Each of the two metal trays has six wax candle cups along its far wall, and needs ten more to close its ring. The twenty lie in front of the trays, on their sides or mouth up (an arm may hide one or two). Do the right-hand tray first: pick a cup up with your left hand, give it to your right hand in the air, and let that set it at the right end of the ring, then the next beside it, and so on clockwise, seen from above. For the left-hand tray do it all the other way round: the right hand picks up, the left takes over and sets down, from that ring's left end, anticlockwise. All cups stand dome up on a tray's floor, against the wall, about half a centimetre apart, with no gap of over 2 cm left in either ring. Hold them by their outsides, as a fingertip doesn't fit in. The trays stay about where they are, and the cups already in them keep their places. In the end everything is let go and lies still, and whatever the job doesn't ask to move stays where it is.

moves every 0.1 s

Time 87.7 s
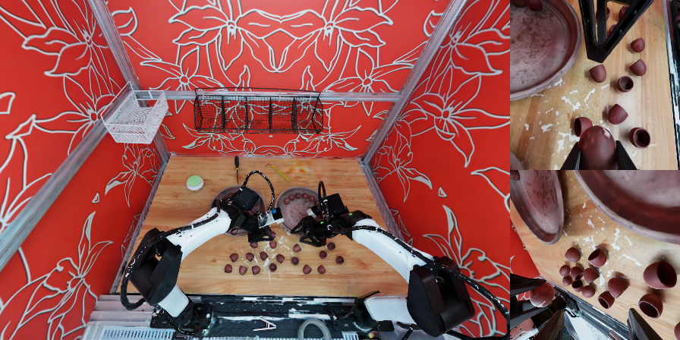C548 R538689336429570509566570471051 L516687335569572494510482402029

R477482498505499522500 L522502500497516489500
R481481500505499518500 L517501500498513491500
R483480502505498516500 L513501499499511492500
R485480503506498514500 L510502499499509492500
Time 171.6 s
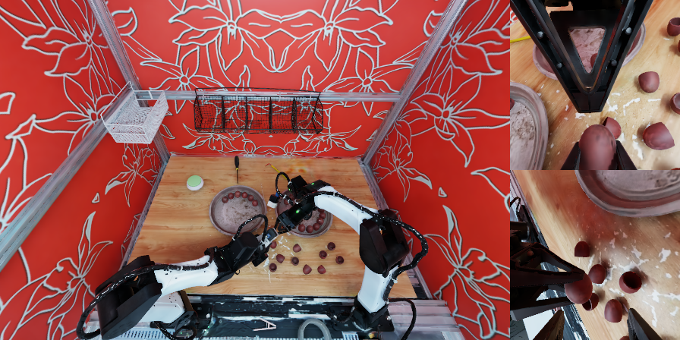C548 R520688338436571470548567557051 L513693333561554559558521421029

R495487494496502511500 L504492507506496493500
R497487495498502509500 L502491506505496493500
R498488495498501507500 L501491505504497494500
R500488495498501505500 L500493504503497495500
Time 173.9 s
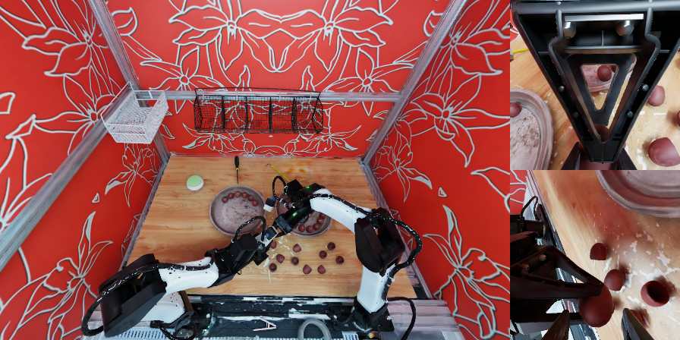C548 R515689335433564463542574553042 L514691334562547563562520424029

R492508498499497499500
R494506500
R495506501
R495506501
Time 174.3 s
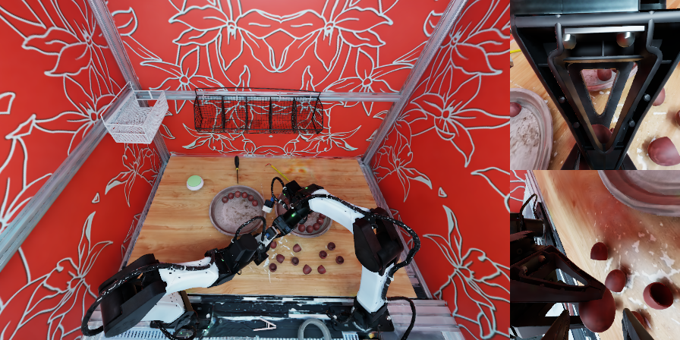C548 R515690334433564462542574553042 L513691334561547563562520424029

R495505501
R495505500
R497502500
hold
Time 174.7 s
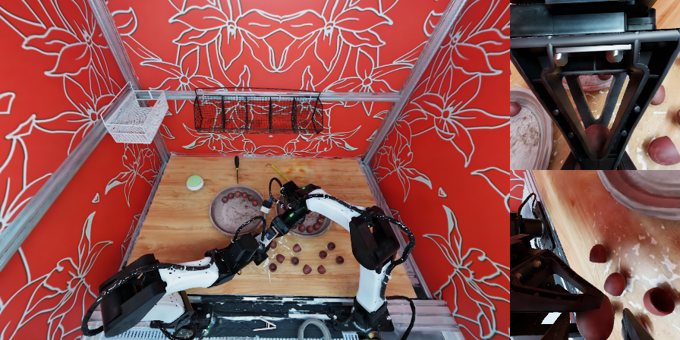C548 R513691334434564461541574553042 L513691334561547563562520424029

hold
hold
hold
R501501500500500499481
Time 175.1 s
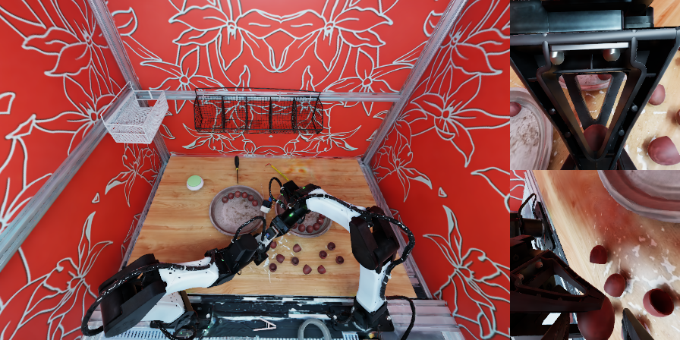C548 R513691334434564461541574553038 L513691334561547563562520424029

R501501499500500499481
R501501500500500499490
R501501500500500499495
R501501500500500499495
R501501500500500499495
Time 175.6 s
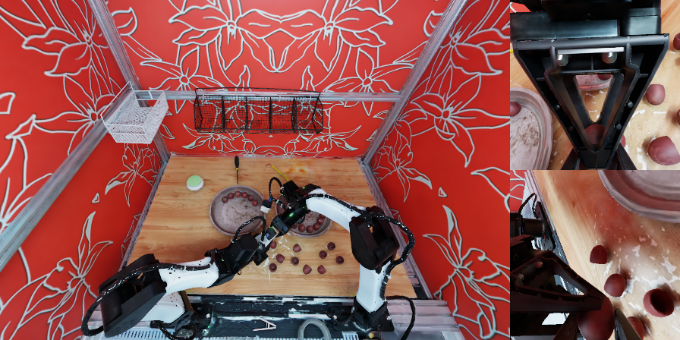C548 R513690334434564461541574553028 L513691334561548563562521424029

R501501500500500499505 L500499500501501500524
L500499500501501500524
L500499500501500500515
hold
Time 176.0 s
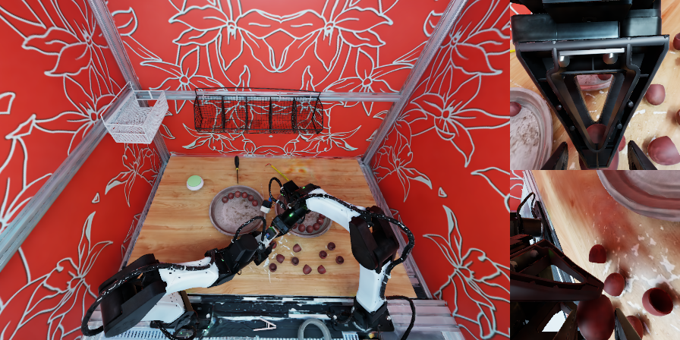C548 R513691334435565461541574553028 L513691334561548563562521424051

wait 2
L500500500
R500500500
R503497501501502501500 L496504498500500500500
R506494503501503501500 L492507496499500501500
R509491505502504501500 L489508494498500502500
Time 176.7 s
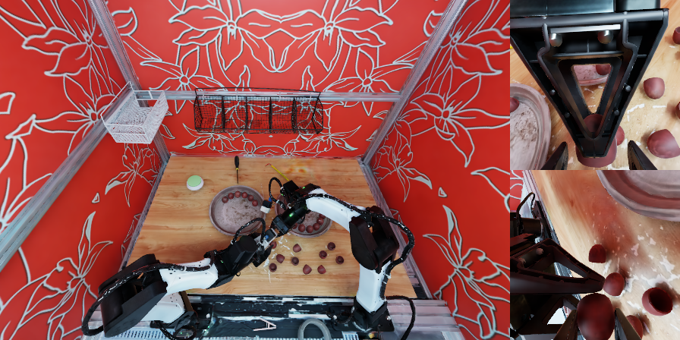C548 R513691334435565461542574553028 L512694333561549563562521424051

R510487506503504501500 L490505494498500502500
R511485507505505498500 L494499493495500505500
R511482507506505496500 L496499492490501509500
R514483513508506491500 L501499487485501514500
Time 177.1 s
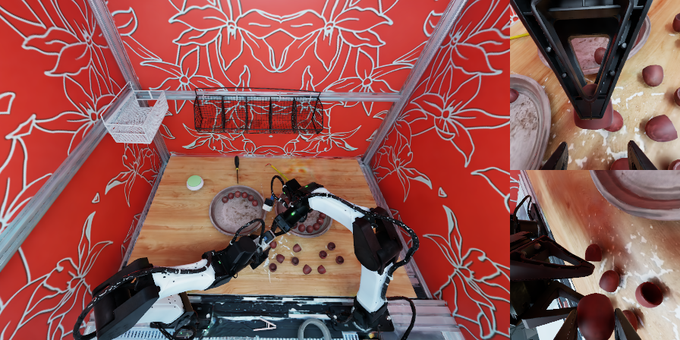C548 R515689336436568465545571554028 L510694331558555560560521423051

R518485520509507487500 L507497483483501516500
R524491531511508484500 L507502476480500517496
R530497536511509481500 L503512472478499520500
R526501528507507485500 L495519478482498518500
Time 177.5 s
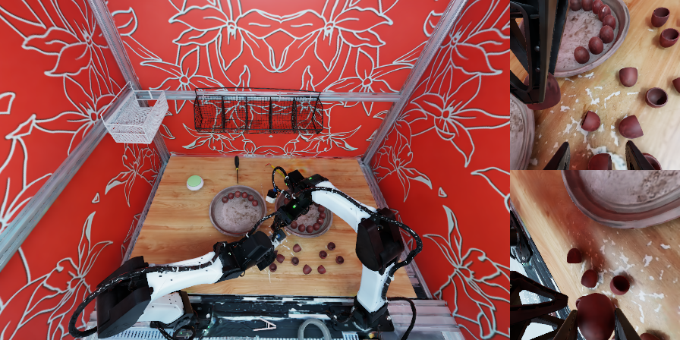C548 R519686343442578475554559559028 L516690327554567551555518418048

R527510528506507483500 L493521479482497518500
R529517529505507482500 L493518478482497518500
R525515526504507484500 L497511483485497514500
R526514529506507483500 L499508482484497515500
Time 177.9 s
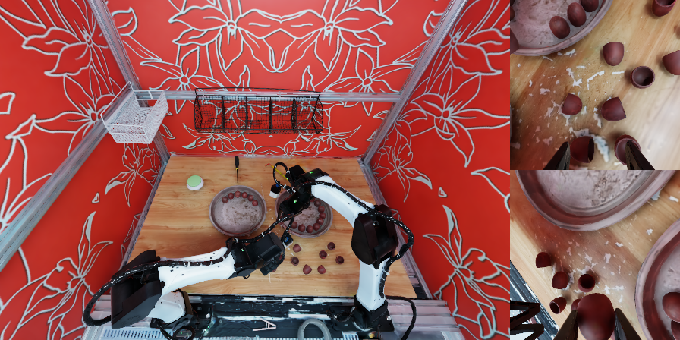C548 R526690353455588484566545560028 L517695321542582540552514416048

R526513528508508483500 L497510481483497516500
R522511523507507486500 L497509483485498514500
R522513522507508485500 L495510483484498514500
R519513523508508484500 L492510484483498515500
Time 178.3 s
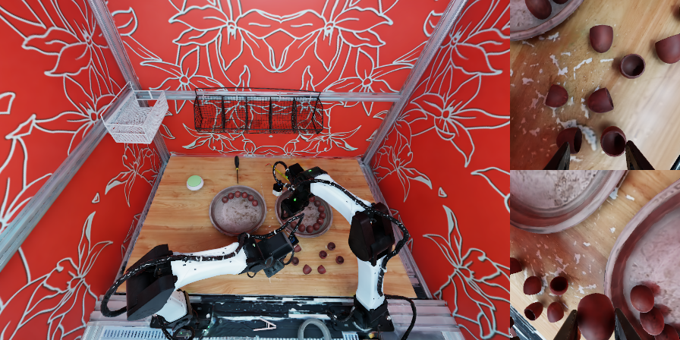C548 R531693358468594491574531560028 L519696318531590530551511415048

R516511521508507486500 L494509486485498514500
R514512518508507486500 L493509487484499514500
R511511515509507486500 L491509487484499515500
R507511514509507487500 L492508488485499514500
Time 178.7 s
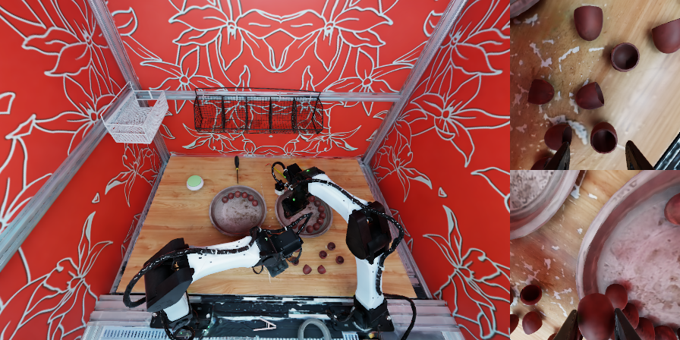C548 R535696362481598498580517558028 L521699316521596519549507413048

R504509511507506490500 L491506489488499512500
R505509510506506491500 L488506490489498511500
R505510509506506492500 L489505492489498510500
R504511508507506492500 L491506494489498510500
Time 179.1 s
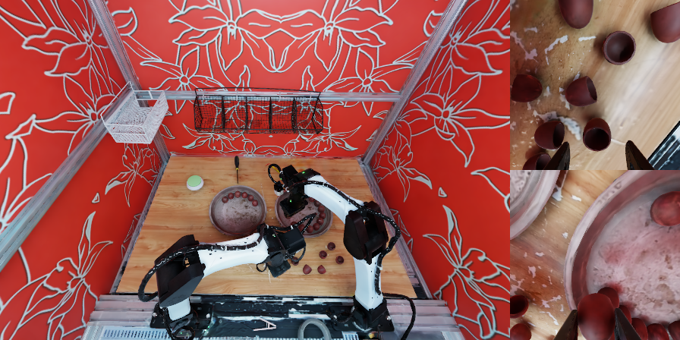C548 R536698363489599502582508557028 L520700314515598513548504412048

R503512507506505492500 L491506495489498510500
R504511505504505494500 L490504495491498509500
R504509504503504496500 L489502495493499507500
R505507503502504497500 L489500495495499505500
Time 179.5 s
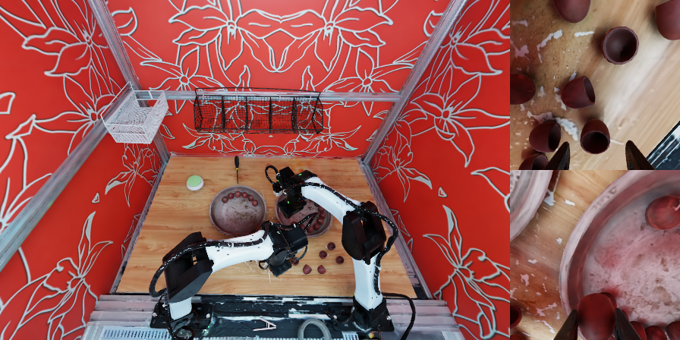C548 R535700364494600506583502556028 L521702314510599507549502413048

R504506502502503498500 L491499496496499505500
R503505502501503498500 L491499497496499504500
R503505501501503499500 L491499497496499504500
R502504501 L493500497497499504500
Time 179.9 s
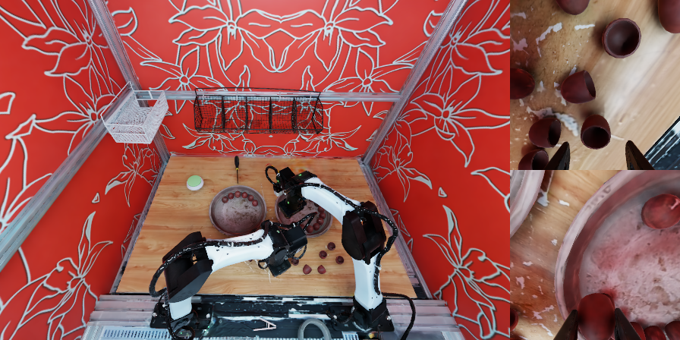C548 R536701365495600507584500554028 L519702314508600506549501413048

R501503501 L495500498498499503500
L497501498
R500498502 L498501499
hold
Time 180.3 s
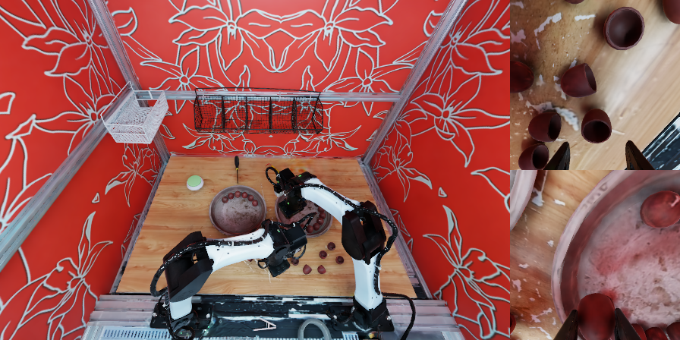C548 R536701365496600507585500553028 L518702313506600504549501413048

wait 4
R501506500498500499500 L501507501499500501500
R502513500497500498500 L501512501498500503500
R502516500496500497500 L501514501498499503500
R502517500496500497500 L501512501498500503500
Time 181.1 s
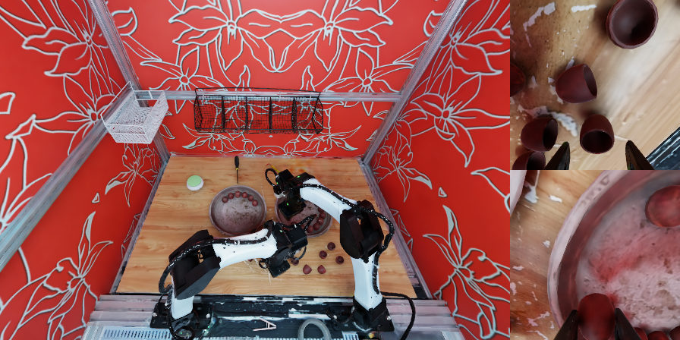C548 R536705364497600505585500553028 L518706313502600502549501413048

R502515501496500498500 L501509501
R501511502497500498500 L502507501499500501500
R500509502 L502507501499500502500
R500509502498500499500 L502508501
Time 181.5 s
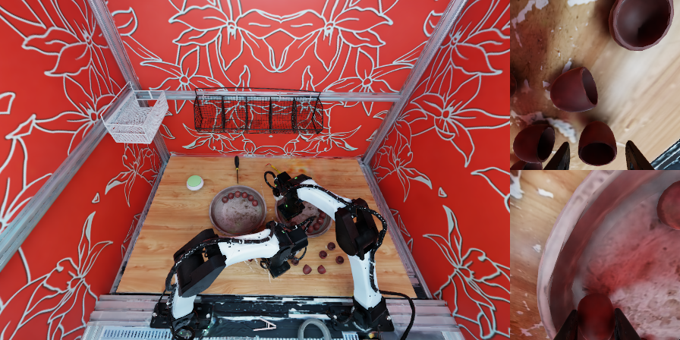C548 R537708364499600502585500553028 L518708313499600501550501413048

R501509501498500499500 L502508501499500502500
R501509502 L500506500
R500506502 L501504500
R500504502
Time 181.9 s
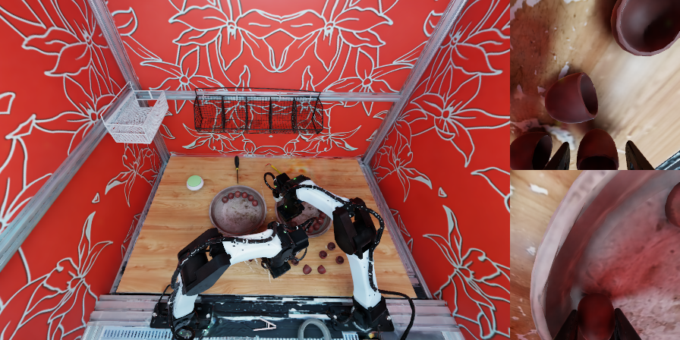C548 R537710364500600500585500553028 L518710313497600500550501413048

R500502502
R500502502
R500502502
R500502502
R499502501
hold
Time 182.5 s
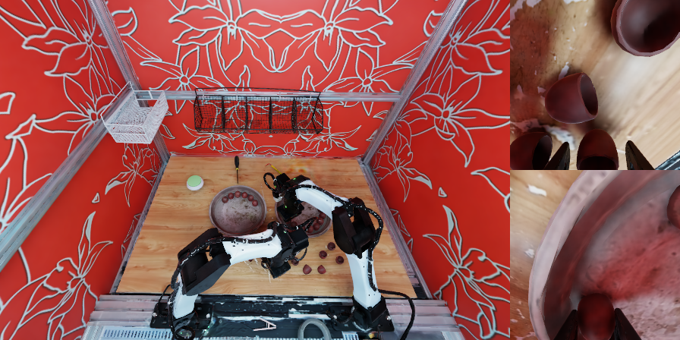C548 R537711364500600500585500553028 L518710313498600500550501413048

hold
hold
R500500501499500500514 L500500500500500500475
R500500500499500500509 L500500500500500500475
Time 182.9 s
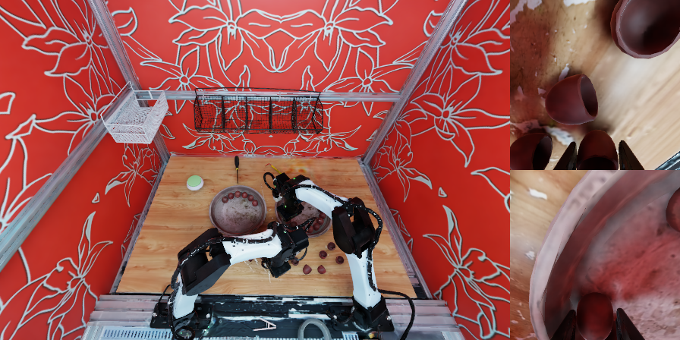C548 R536711365500600501585500553036 L518710313498600500550501413033

R500500499499500499505 L500500500500500500487
R502500497 L500500500500500500495
R502500497 L500500500500500500495
R502500498 L499500500500500500495
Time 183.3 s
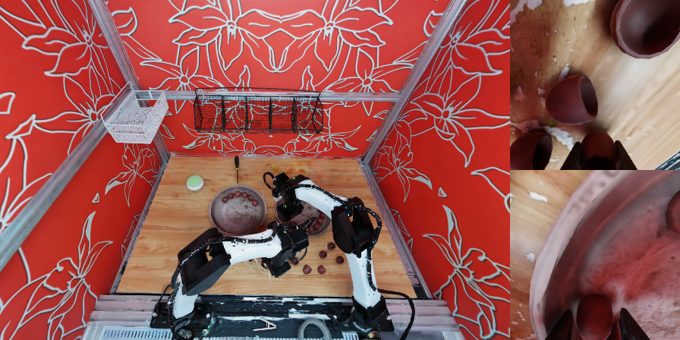C548 R536711365500600500585500553038 L518710313498600500550501413029

R501500498 L500500500500500500505
R501499499 L500499500
R500498500 L500498500
R500488501503500502500 L500488500502500497500
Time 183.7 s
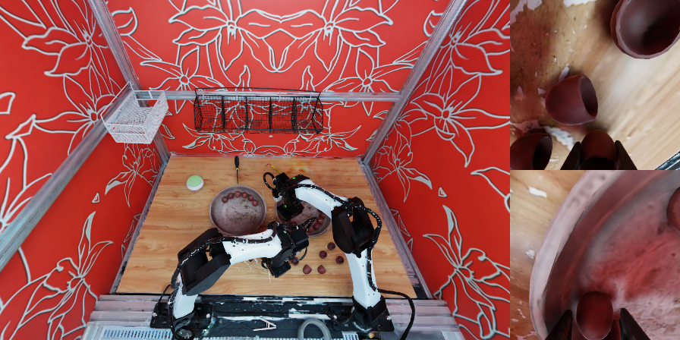C548 R536711364501600499585500553038 L518710313498600500550501413029

R500479501505500503500 L500478500503500494500
R499470500506500506506 L500469500505500491500
R499461500508501510506 L500460500506500488500
R498461496505503515512 L499463500506501486500
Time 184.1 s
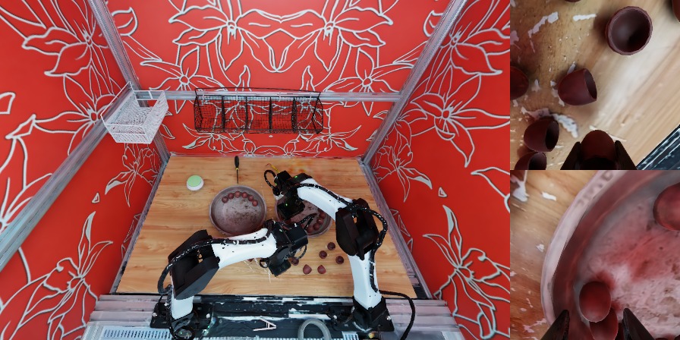C548 R536705364497600503585501553045 L519703314506600504550500413029

R497467494502505520509 L498471501505502486500
R493475489498506524500 L497477504505504484500
R489479484496507527500 L498477509506506481500
R484475479496507529500 L499472513507508477500
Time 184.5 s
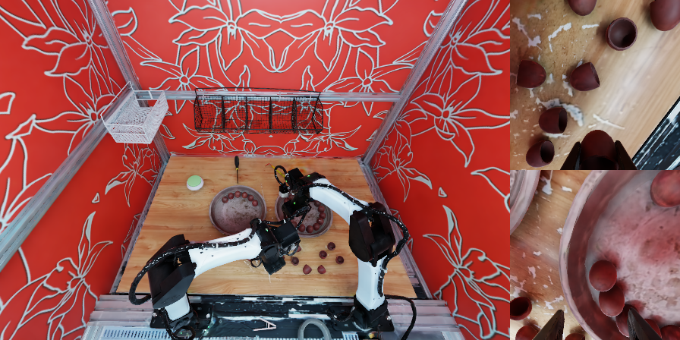C548 R537700360480598499586518547051 L516697315519598507548497413029

R481469478496508531500 L501468516508510475500
R479465477497508532500 L503465518509511474500
R479464477497508532500 L503466519509511474500
R479464476496508532500 L503467518509512473500
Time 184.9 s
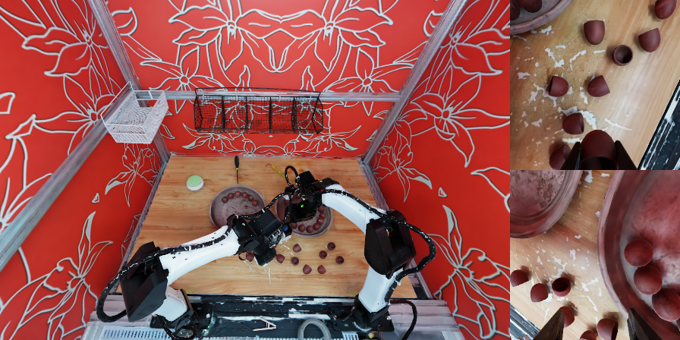C548 R535694352456590496583542537051 L514689321541591510543491410029

R479464476496508532500 L503466518510512473500
R479464477496508532500 L504466517511513473500
R480464478496508532500 L505465516511513472500
R481465481496508533500 L506467515511514472500
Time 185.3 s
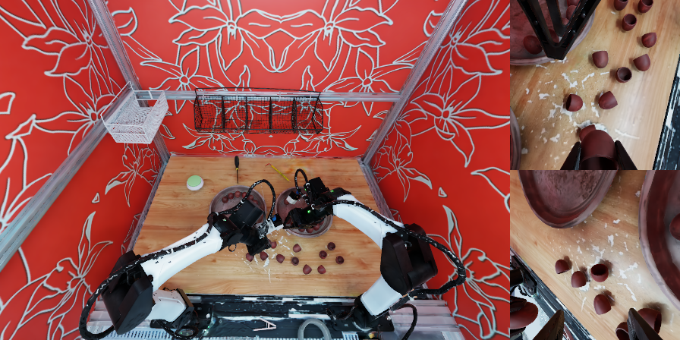C548 R531688343435576495572564525051 L512682327560579512535487407029

R482465483496508533500 L506468513512514472500
R483467485496507533500 L507469511513514472500
R483466487497507533500 L507469509513514471500
R484467491497507533500 L507470508514513470500
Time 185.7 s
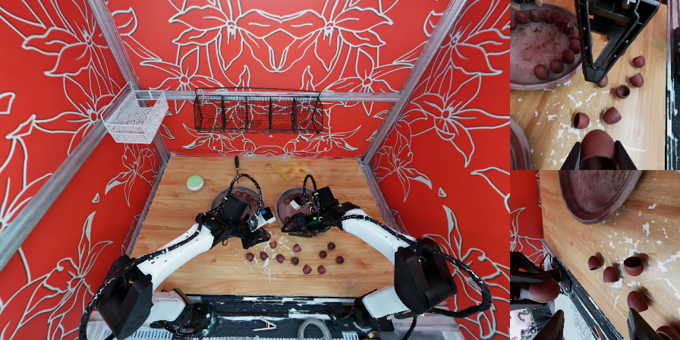C548 R528684337418557497556582512051 L511679332577563511526484405029

R485467493498507533500 L507471507514513470500
R486468497499506532500 L508473504515513470500
R487468499501505531500 L509473504516513470500
R488467502502505529500 L510477502516512471500
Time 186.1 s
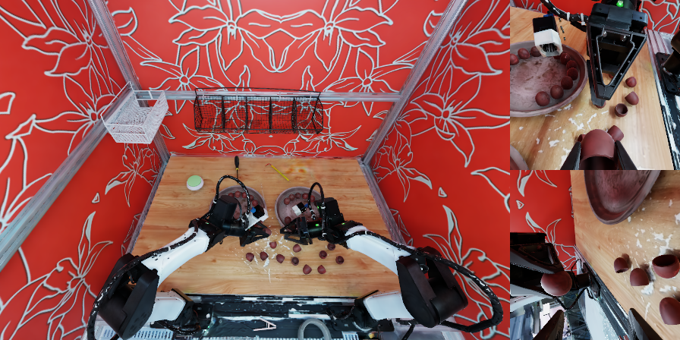C548 R525683335406535502535594499051 L511677334590542508515486402029

R490467502504504527500 L509481502515511472500
R490466501505503525500 L509483500514510473500
R491469501505503524500 L508482500514510474500
R491473498505502522500 L507481499514508477500
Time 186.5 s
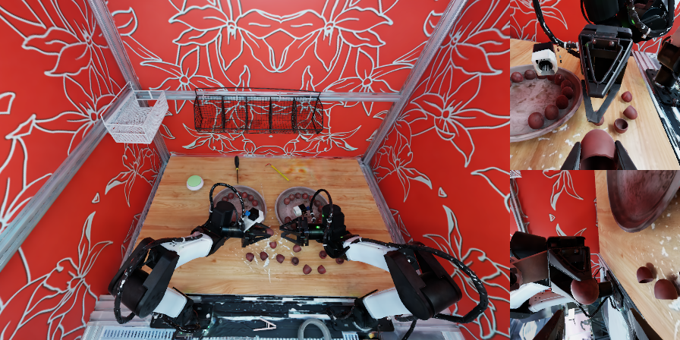C548 R524681336402517509516598492051 L513680335597522504506488401029

R492473496506501520500 L505480499514507480500
R494472495508500515500 L503478498513505485500
R497472496510500511500 L501479497511504489500
R499476495510500508500 L499481496509503493500
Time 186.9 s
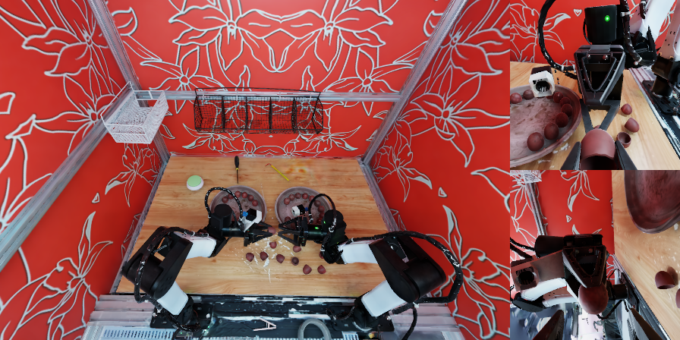C548 R522678337401506510505600492051 L515677336599510501502494400029

R500483495508500506500 L498487496506502495500
R500488494507499504500 L498492496504501497500
R500490495506499503500 L497493497504501497500
R500492496505499502500 L498495497503501498500
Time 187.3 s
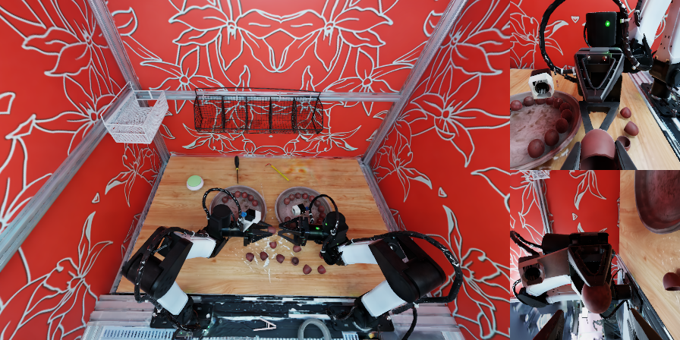C548 R522675336401503510502600495051 L514676335600508500500496400029

R500494497504500502500 L499495498503500499500
R500496498 L500497499
R500496499 L500498499
R500498501 L500497499
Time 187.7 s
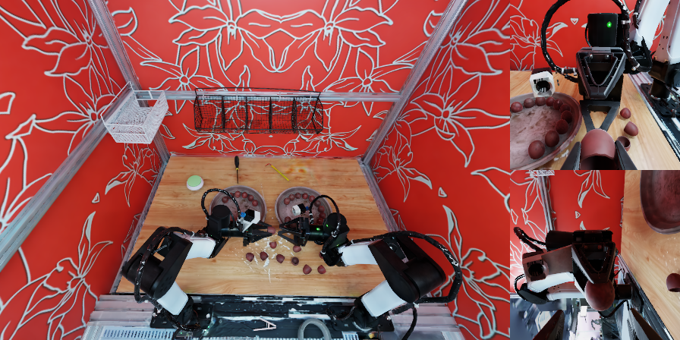C548 R522674335400501509501600498051 L514675335600507500500497400029

L500497500
hold
hold
L500502501
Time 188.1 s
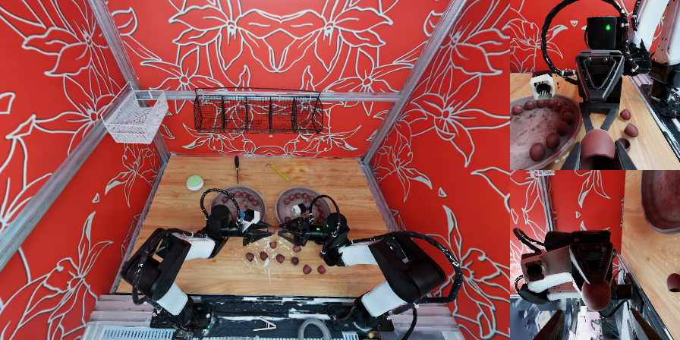C548 R522674335400501509501600498051 L514674334600506500500498400029

L500502501
L500502501
hold
hold
